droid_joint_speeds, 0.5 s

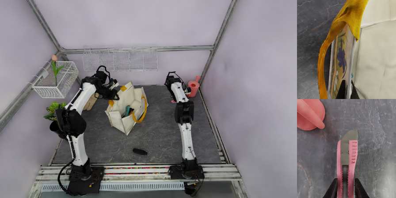R joints 5 147 142 -80 28 85, 513 -336 74, 11 -47 -87, -99 -15 -4, 27. L joints -11 119 119 -72 27 5, 439 144 190, 17 -50 -85, -37 -83 41, 5. Camera -124 -86 878, 63 1 -78, -1 -100 -2

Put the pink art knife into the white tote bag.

[0.00, 0.03, 0.07, -0.04, 0.00, 0.01, 1.00, 0.00, 0.00, 0.00, 0.00, 0.00, 0.00, 1.00]
